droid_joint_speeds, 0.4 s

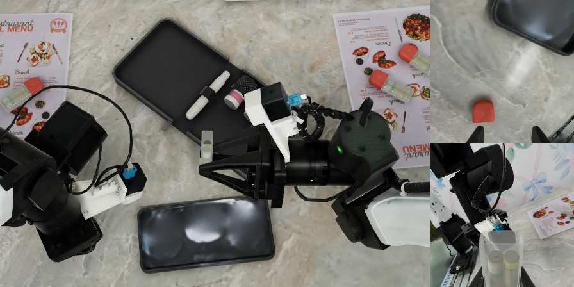R joints 30 98 28 70 -59 25, 236 -2 182, 1 100 0, 90 -1 -43, 25. L joints -31 79 49 -61 6 29, 166 181 74, -9 -9 -99, -86 -49 13, 41. Camera 3 -4 850, 36 0 -93, 0 -100 0

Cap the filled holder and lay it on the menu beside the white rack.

[0.00, -0.01, 0.00, 0.00, 0.00, 0.00, 1.00, -0.07, 0.14, 0.01, -0.06, -0.14, 0.07, 0.55]
